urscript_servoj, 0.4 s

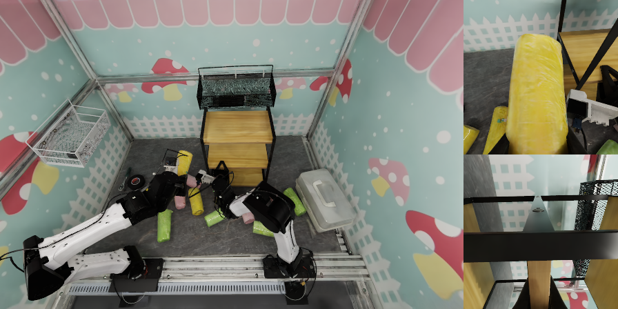R joints 49 112 49 64 49 -89, 400 -35 171, 100 0 -1, 1 -1 100, 11. L joints -50 64 54 -27 -36 -23, 285 128 244, 86 -10 -49, -12 -99 -1, 43. Camera -143 -94 893, 64 1 -77, 0 -100 -2
servoj([0.8531, 1.9596, 0.8476, 1.1083, 0.8606, -1.5556]) # right
rq_move(224) # right
servoj([-0.8705, 1.1125, 0.9420, -0.4736, -0.6214, -0.3979]) # left
rq_move(138) # left

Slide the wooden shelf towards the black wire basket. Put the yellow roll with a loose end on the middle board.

servoj([0.9072, 1.9980, 0.9137, 1.0666, 0.8411, -1.5692]) # right
rq_move(255) # right
servoj([-0.8725, 1.0825, 0.9539, -0.4420, -0.6443, -0.3740]) # left
rq_move(255) # left
